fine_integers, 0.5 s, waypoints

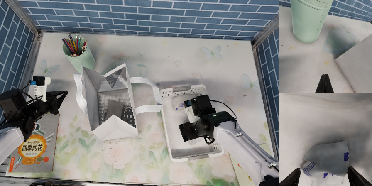R 274 -226 24, 5 1 -100, 34 -94 1, 80. L 381 315 104, 72 -50 -48, -35 -86 37, 0. Camera 147 -1 796, 34 1 -94, 6 -100 1
27400,-22617,2395,-30886,-5482,-873,7959,38099,31518,10370,23259,-1886,12053,0

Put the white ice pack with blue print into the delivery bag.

26801,-22920,1566,-30849,-5706,-593,6311,38078,31507,10350,23262,-1874,12030,0
